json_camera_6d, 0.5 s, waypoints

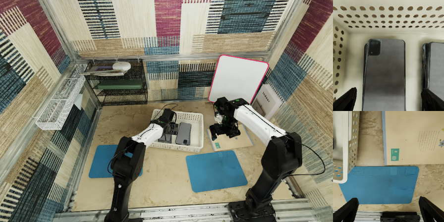R 296 140 828, 4 66 75, 99 -12 6, 92. L 5 107 971, 11 11 99, 99 10 -12, 92. Camera 879, -2 -65 -76
{"right": {"position": [0.296, 0.140, 0.828], "rotation": [-0.134, -0.740, 0.659, 0.990, -0.124, 0.062], "gripper": 0.092}, "left": {"position": [0.005, 0.107, 0.971], "rotation": [0.113, -0.989, 0.097, 0.987, 0.101, -0.124], "gripper": 0.092}}

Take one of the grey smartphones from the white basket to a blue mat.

{"right": {"position": [0.296, 0.140, 0.828], "rotation": [-0.134, -0.740, 0.659, 0.990, -0.124, 0.062], "gripper": 0.092}, "left": {"position": [-0.001, 0.123, 0.989], "rotation": [0.123, -0.987, 0.103, 0.986, 0.110, -0.124], "gripper": 0.092}}
